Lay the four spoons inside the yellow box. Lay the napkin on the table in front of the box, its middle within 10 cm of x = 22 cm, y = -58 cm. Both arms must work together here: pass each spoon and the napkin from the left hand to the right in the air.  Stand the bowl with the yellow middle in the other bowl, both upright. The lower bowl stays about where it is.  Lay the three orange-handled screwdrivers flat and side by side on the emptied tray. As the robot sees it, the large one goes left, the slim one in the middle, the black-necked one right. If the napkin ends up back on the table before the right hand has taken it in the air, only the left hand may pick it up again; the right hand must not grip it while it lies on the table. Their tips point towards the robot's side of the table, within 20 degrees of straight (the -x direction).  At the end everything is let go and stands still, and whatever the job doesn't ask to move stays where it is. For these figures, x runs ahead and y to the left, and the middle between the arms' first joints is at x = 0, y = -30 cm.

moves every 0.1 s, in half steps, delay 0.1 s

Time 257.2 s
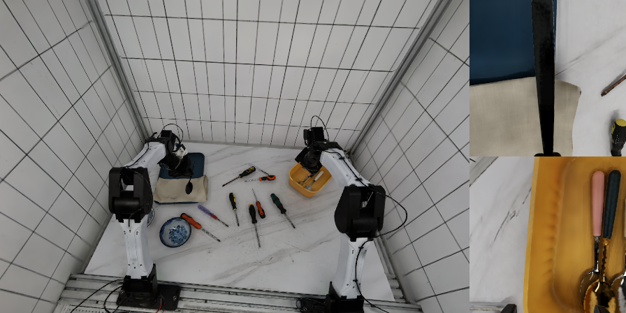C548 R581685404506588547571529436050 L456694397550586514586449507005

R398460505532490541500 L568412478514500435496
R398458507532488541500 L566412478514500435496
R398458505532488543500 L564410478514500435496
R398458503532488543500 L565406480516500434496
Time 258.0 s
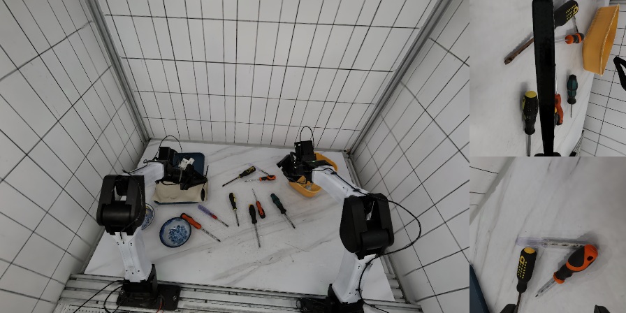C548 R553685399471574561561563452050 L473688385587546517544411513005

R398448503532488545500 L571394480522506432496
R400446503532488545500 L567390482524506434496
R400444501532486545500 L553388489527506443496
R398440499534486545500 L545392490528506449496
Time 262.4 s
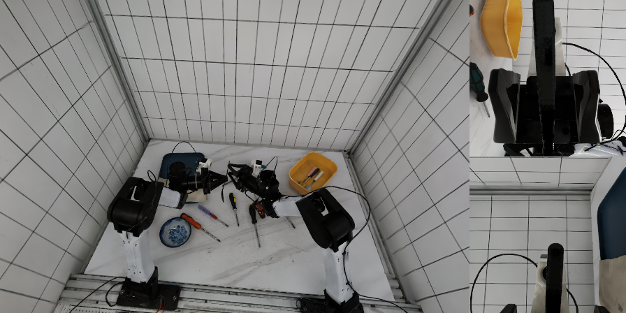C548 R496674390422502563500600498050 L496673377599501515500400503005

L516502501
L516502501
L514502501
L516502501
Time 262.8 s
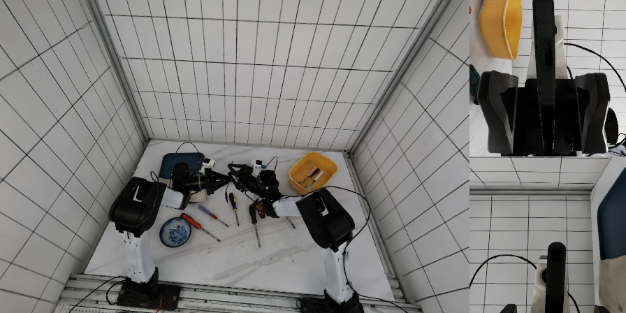C548 R496674390422502563500600498050 L499673377599501515501400503005

L512502501
L506502503
L500502504
R500500500500500500460 L498502504
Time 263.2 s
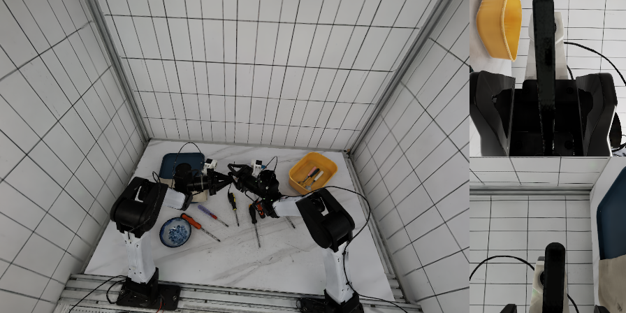C548 R496675390422502563501600497050 L501673376599501516501400503005

R500500500500500500460 L498502502
R500500500500500500470 L498502502
R500500498500500500490
R500500500498500500492
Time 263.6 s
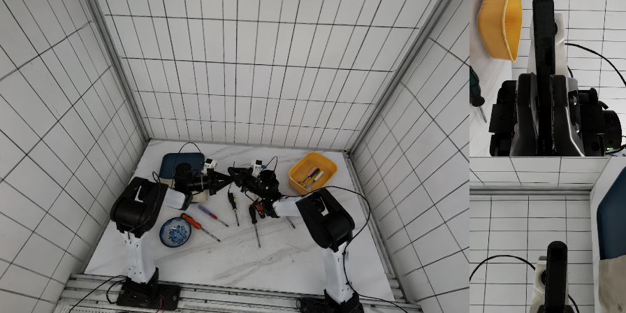C548 R496675390422502563501600497009 L501673376599501516501400503005

R500502498498498500493
R500502498498498500493
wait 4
L500502502500500500526
L500502502500500500526
L500502500500500500518
R500494500 L500504500
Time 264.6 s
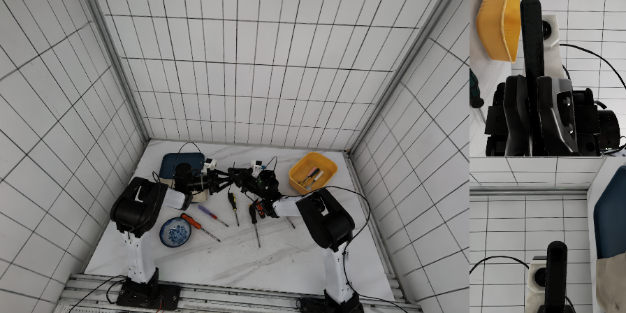C548 R496676390422504563501600496009 L501673377599501517500400502029

R500492500 L500504498
R500492500 L500506498
R512492503502502498493 L490504497
R525494506499504494493 L480504496
R547498510495508484493 L456508498499500510500
R571498514492510475493 L434510498498500520500
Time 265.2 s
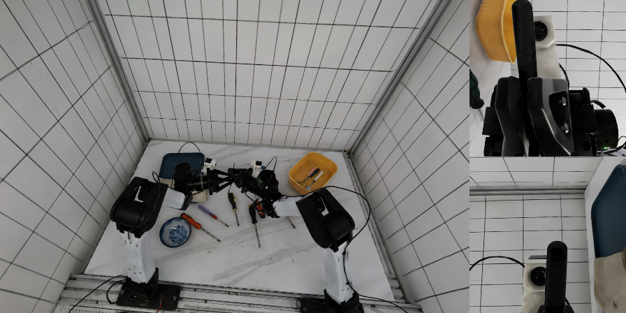C548 R497677390422506563503600494009 L500673377599501517501400502030

R588490514489512469493 L418514499499500534500
R592480514491512465493 L417518497498504544500
R589488508489512463493 L419528495496506551500
R585500507487510461493 L417544489489508555500
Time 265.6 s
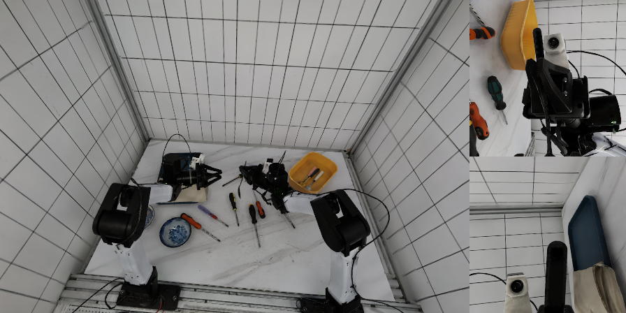C548 R511677394429520567515598486009 L488671382597514522515401498030

R585506509484510459493 L410558480483506560500
R587498510486510459493 L402558476483506562500
R589488512488510459493 L397556475483504564500
R591482512488510459493 L401562470481506564500
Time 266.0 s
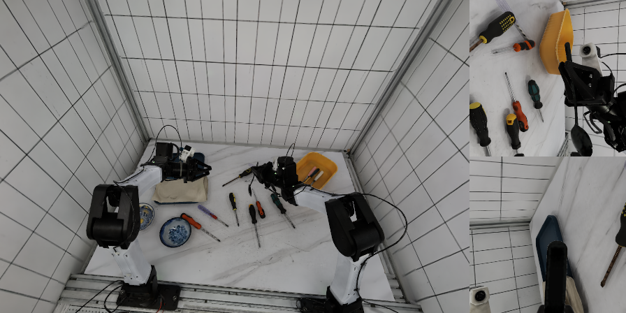C548 R524681396438540567531592475009 L475671387590537524540408495030

R593484512488512459493 L409572464477506560500
R595488510488512459493 L411570466475506558500
R597490508486512457493 L409560472479504558500
R597488508486512457493 L406552478481502556500
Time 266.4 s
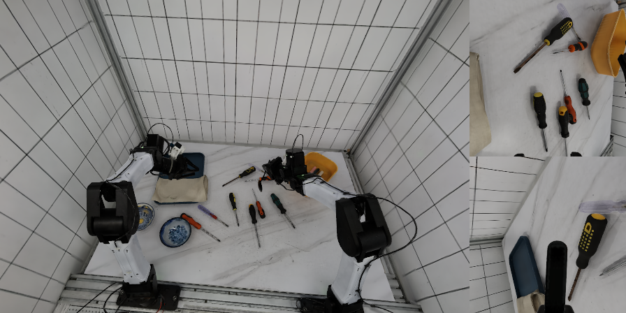C548 R537682400450555567545583466009 L461676388574563524565424497030

R599486507488512457493 L406546480483502556500
R599494505486512457493 L404546482483500556500
R601506503482512455493 L404546484483500556500
R601512505480512456493 L404544484483500556500
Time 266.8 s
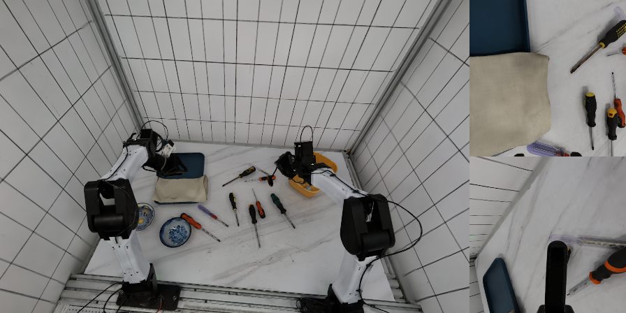C548 R551679403465566567556572459008 L447679389554581525583445499030

R601522505478512456493 L402542486483500556500
R602530501474514456493 L400540487483500556500
R602530499474514456493 L399540489485500556500
R602524501474514456493 L399538489485498556500
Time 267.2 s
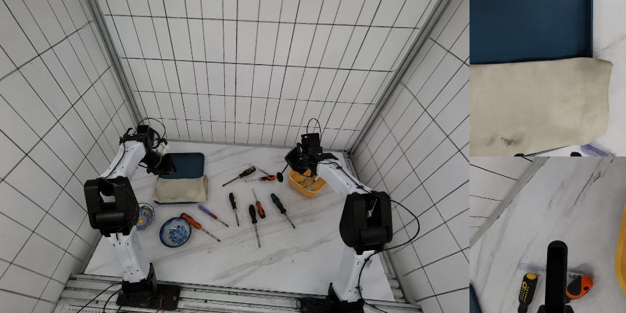C548 R565680406482575563564558450008 L434682392530592525595469500030

R604520501476512454493 L399538489485498556500
R604518499476512454493 L401534491485498556500
R606518497474512454493 L415530489486498545500
R606518497474514456493 L429526490487500537500
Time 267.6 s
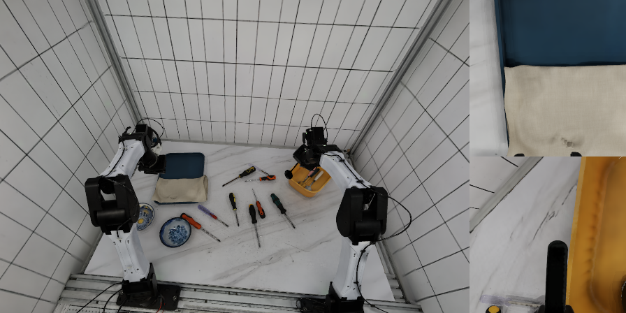C548 R578681409500582557570541441008 L421685393504597524600495502030

R606516495474514456493 L453520490490500523500
R598516492474512458493 L471518488489500515500
R579512487477510466493 L483516487491500507500
R567510486479508470493 L489516487490500503500
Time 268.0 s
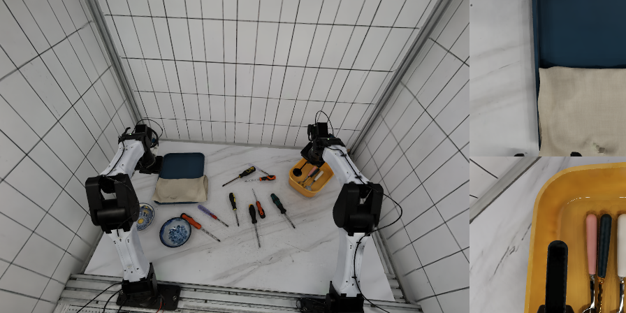C548 R592683412518585550571524434008 L415685394493597523600507502030

R559508485481508472493 L491518487490500501500
R555506487484506473493 L491518487490500501500
R551506488484506477493 L493516487490500501500
R545506486484506479493 L497510486492500501500
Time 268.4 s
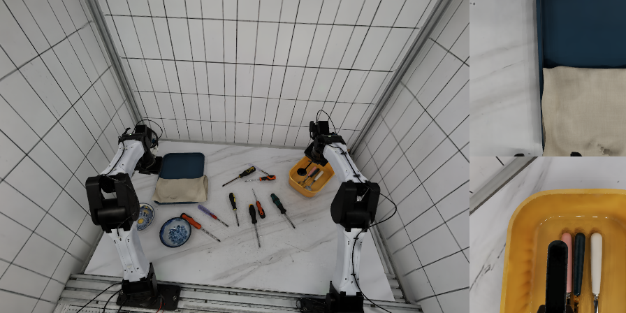C548 R598684413527585545571514431008 L414687393492597522600508502030

R537504487486504483493 L499504490494500501500
R533504485488504483493 L501500492
R533504485489504485493 L502500496
R535504489489504485493
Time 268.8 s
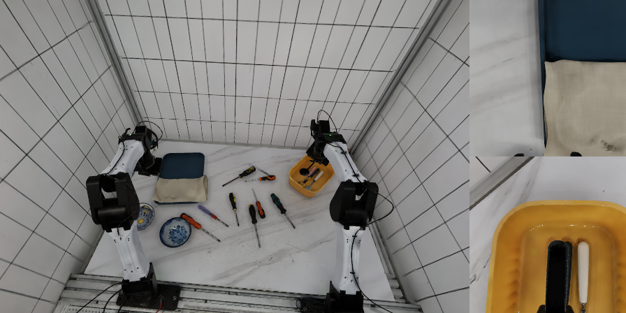C548 R602684413532585542570508430008 L414688392492598519600508502030

R537504491489506485493
R531504487489504487493
R525504484489504489493
R519502482491502489493
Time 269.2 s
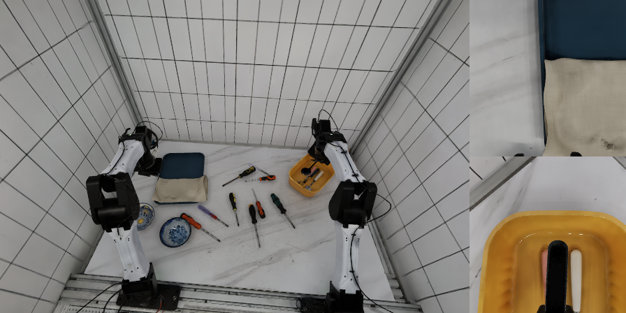C548 R604684414535584540570505428008 L414688392492598519600508502030

R517502486491502491493
R515502487493502491493
R515502487493502491493
R513502489493502493493
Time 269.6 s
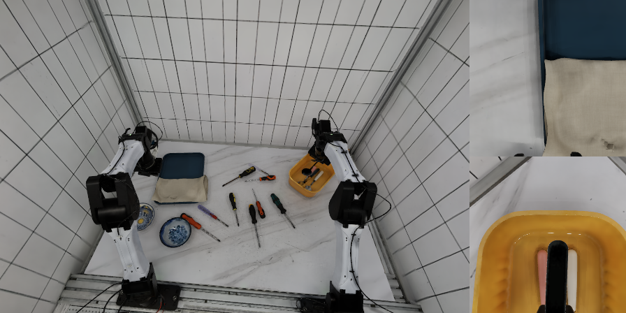C548 R605684413537584539569503428008 L414688392492598519600508502030

R509502491494500495493
R505502494
hold
hold
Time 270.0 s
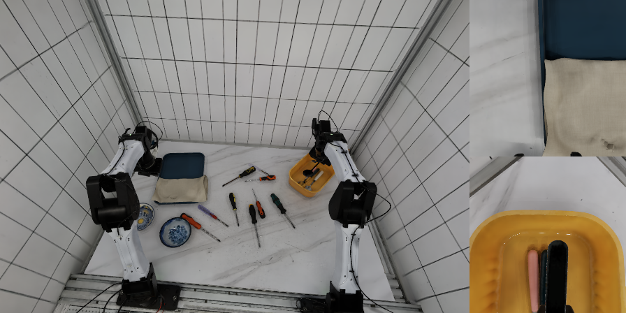C548 R607685412539584537569499428008 L414688392492598519600508502030

hold
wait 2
R501514506 L499510506501502506500
R505526508 L497522512501502514500
R507550511502498502493 L494542523500502526500
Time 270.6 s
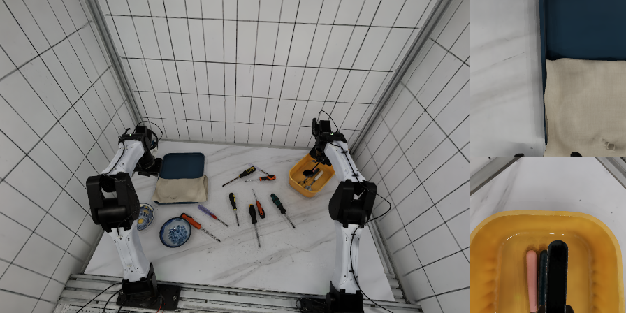C548 R607685412539584537569499428008 L413688392491598519600509502030

R509570511 L496562528499502534500
R507584509 L497574530499504538500
R501572514 L493570531501502538500
R497550516506496501493 L486546525503498530500
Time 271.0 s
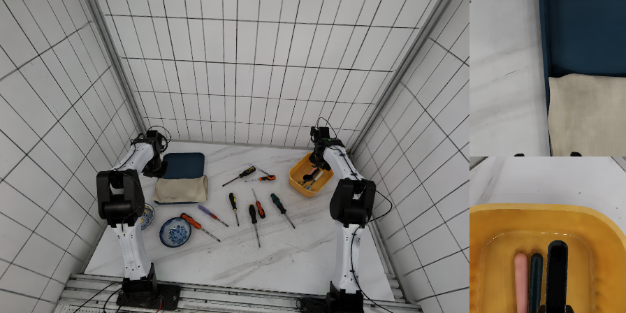C548 R609695412540585535569497428008 L414697395477596518597524498030

R495544514506496501493 L484534521506498522500
R495540512506496503493 L487530515505496516500
R495542508 L491532509505496512500
R495540506 L497534506503498508500
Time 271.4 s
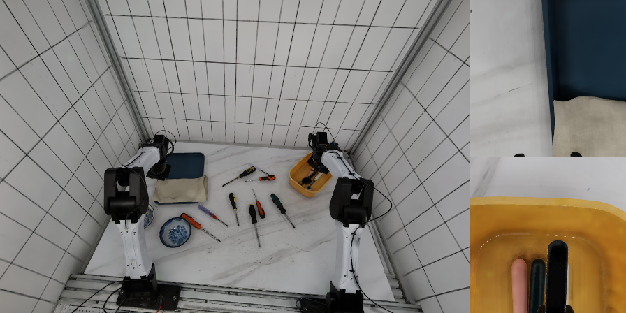C548 R609701413540584536570498428008 L412702398467593519594534497030

R495534506 L500532502
R492532505 L500526502
R492532503 L500524502
R492534501 L502526500
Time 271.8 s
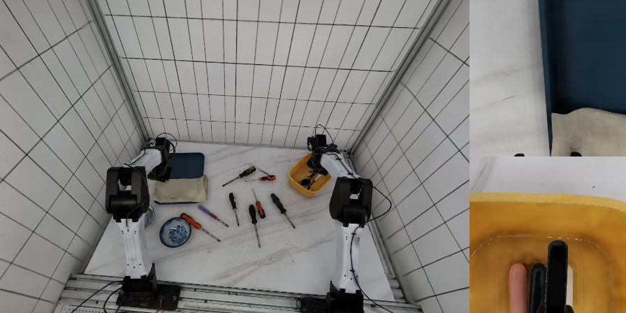C548 R610704414540584538570499428008 L412706399465592519593536498030

R492536501 L502528498
R494534499 L502528496
R494528499 L502522496
R494522499 L502520496
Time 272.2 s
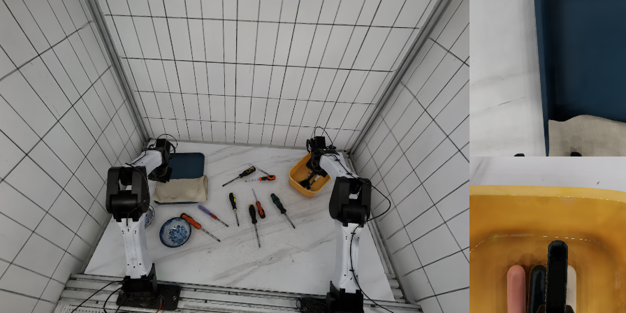C548 R610707414540584538570499429008 L412707399465592520593536498030

R492518499 L501518494
R492518499 L501518494
R492518497 L501518492
R492518497 L501518492
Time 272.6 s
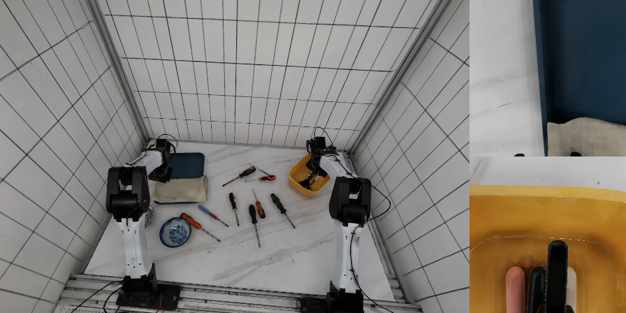C548 R610707414540583538570499428008 L412708400465591521593536498030

R492514497 L499516492
R494506501 L499514490
R496502500 L499514490
L497512490
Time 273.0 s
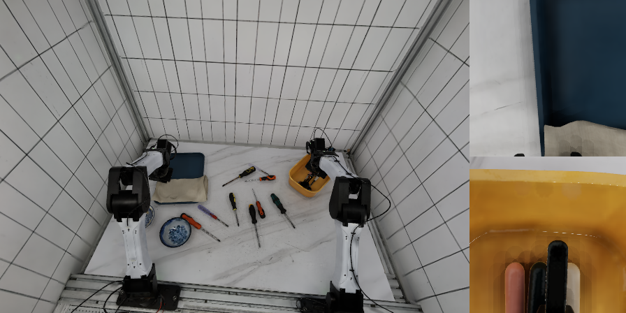C548 R609709414538584538570500429008 L412708400465591522593537499030

L497512490
L499510490
L501510490
L499508490
L499508492
L511506491
L523506492
L521504490
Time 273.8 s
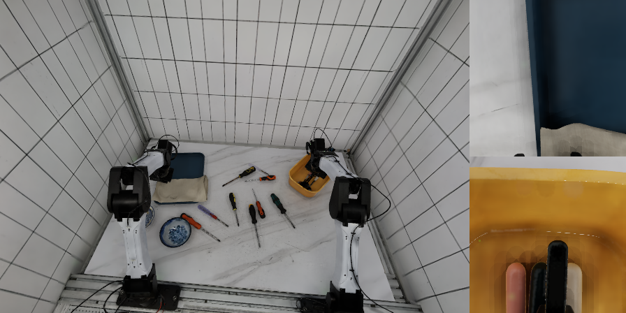C548 R609710414538584538571500429008 L413709400464591522593537499030

L523504490496500496500
L525500490495500494500
L527498492495500492500
L527498492495502492500
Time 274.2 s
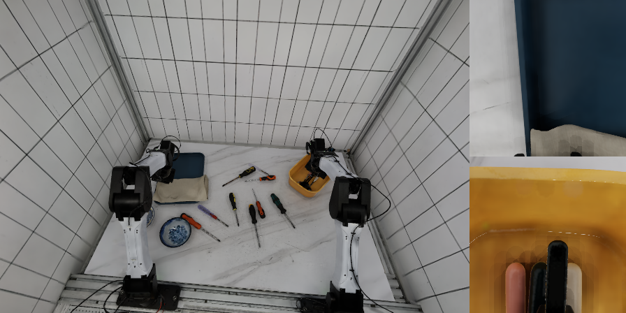C548 R609710414538584538571500429008 L414710400463591521593537501030

L532498495496504478500
L536500495497504464500
L538502497498504450500
L542502496497506438500
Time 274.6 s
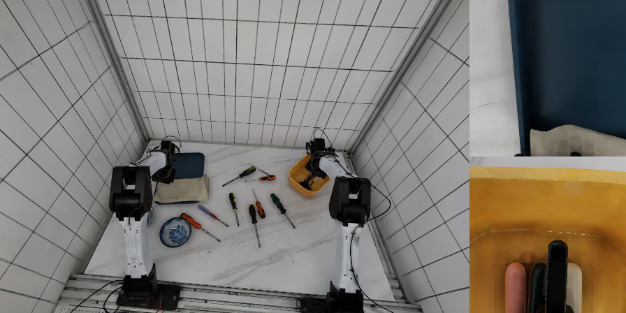C548 R609710414538584538571500429008 L415710399466592520594534501030

L542500496498508432500
L542498496498510430500
L542496494499510444470
L542494494499510460470
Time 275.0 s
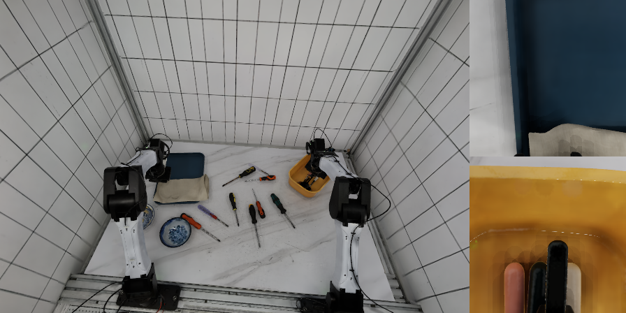C548 R609710413538584538571500429008 L415710400488597520599511503024

L541500492498510472483
L535506491497510484486
L533506491495510486486
L529506491495510490486
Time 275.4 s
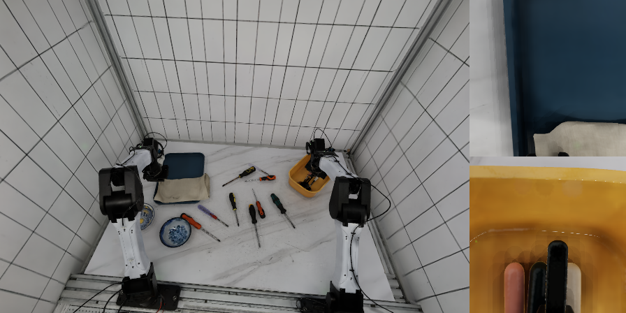C548 R609710413538584538571500429008 L416709400499598522600501504014

L527506490495510490490
L525504490495508492490
L525502490495508492490
L525500490495508492490
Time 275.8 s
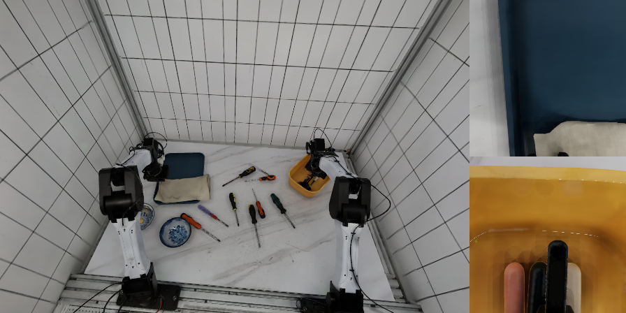C548 R609710413538584538571500429008 L416709400500598522600500504014

L500500500500500500490
hold
L502498500
L502496500
L502494498
L502492500
L502490500
L502488498
L504488500
L504488500
L504488500
L502488500
L504488500
L504490498
L504490500
L502488498
L504490498
R500500502500500500519 L504480500
R500500502500500498519 L506472499
R498486500500500498514 L506452499
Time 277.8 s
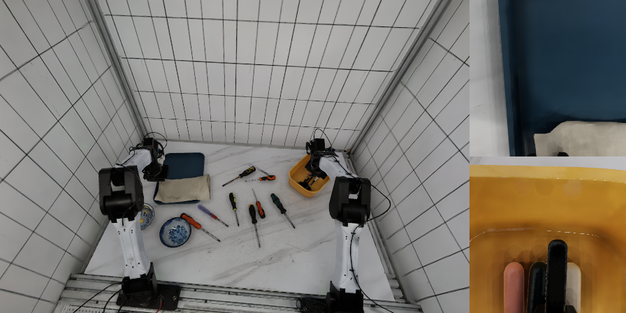C548 R609710413538584538570500429019 L416709400500598522600500504014

R496472500 L508434497
R496444496 L512412497502502496490
R494418495 L516390503503504494490
R490376499 L525370510509504489490
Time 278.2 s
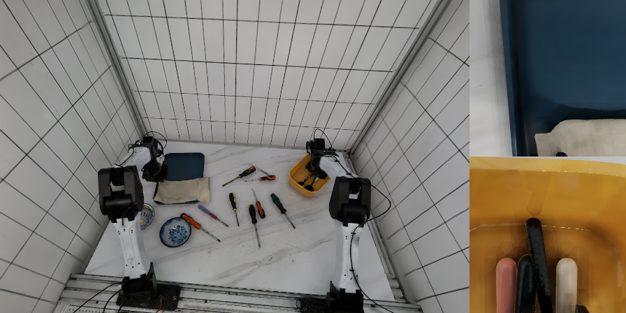C548 R609709411538586535570497429026 L417705397500599515600499504012

R486344499510500499500 L531362509513504487490
R469338487512496499540 L540366499510506481490
R455352468510494497540 L547364490510506477490
R439394449508488495525 L545364490512506477491
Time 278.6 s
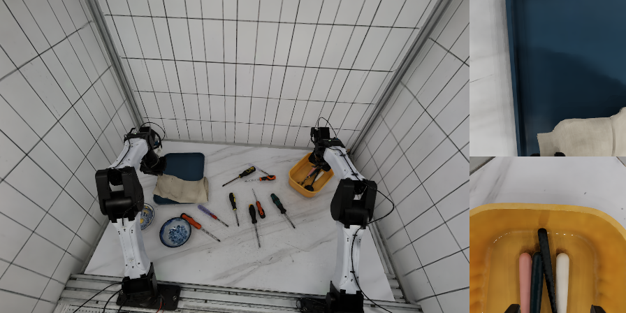C548 R607690411538585537571499430055 L419693398504599515600495504010

R433432444507486493505 L545372490514506477491
R437462443505486492500 L543380490514506479491
R442464459511486491500 L545372488518504474491
R447458466517486488500 L547362490522502472491
